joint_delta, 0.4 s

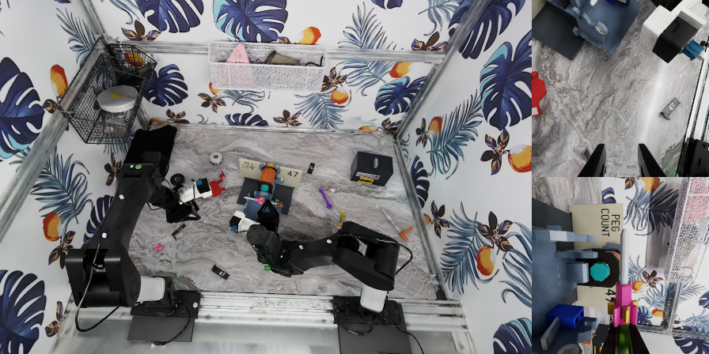R joints 69 106 45 40 66 -70, 287 8 145, 99 2 -16, 16 -3 99, 10. L joints 3 78 66 -75 32 71, 231 226 177, 7 -52 -85, -94 -33 13, 28. Camera -144 17 936, 56 0 -83, 3 -100 2

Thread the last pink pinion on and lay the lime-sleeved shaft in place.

R500500500500500500490 L657425379537473588501
